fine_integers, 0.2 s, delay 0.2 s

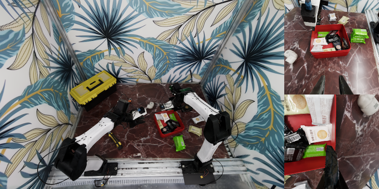R 374 -181 127, 22 5 -97, 94 26 23, 12. L 251 42 173, 12 -83 -55, -99 -16 2, 22. Camera -109 70 895, 62 -3 -78, -2 -100 2
37359,-18137,12709,18023,23782,2623,1232,25103,4232,17286,17712,-14910,9407,2205

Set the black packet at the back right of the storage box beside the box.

31244,-16187,14855,17183,22226,3741,1140,25113,4230,17280,17680,-14919,9419,2230
